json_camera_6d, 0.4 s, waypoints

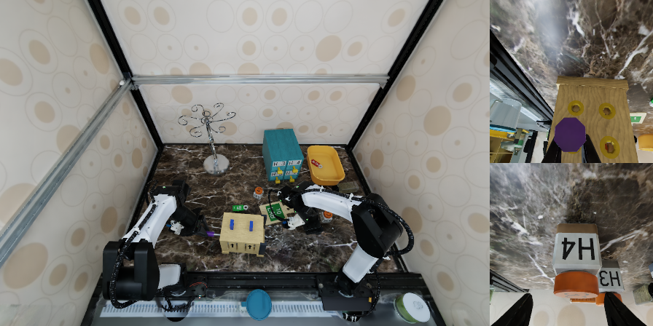R 295 258 843, 51 57 64, -1 -74 67, 66. L -151 264 775, 51 65 56, 9 -69 72, 17. Camera 883, 1 -65 -76
{"right": {"position": [0.295, 0.258, 0.843], "rotation": [-0.859, 0.353, 0.372, -0.014, -0.741, 0.671], "gripper": 0.066}, "left": {"position": [-0.151, 0.264, 0.775], "rotation": [-0.858, 0.310, 0.410, 0.094, -0.691, 0.717], "gripper": 0.017}}

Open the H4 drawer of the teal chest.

{"right": {"position": [0.274, 0.212, 0.810], "rotation": [-0.911, 0.195, 0.364, 0.073, -0.791, 0.608], "gripper": 0.060}, "left": {"position": [-0.152, 0.264, 0.776], "rotation": [-0.858, 0.309, 0.411, 0.094, -0.691, 0.717], "gripper": 0.000}}
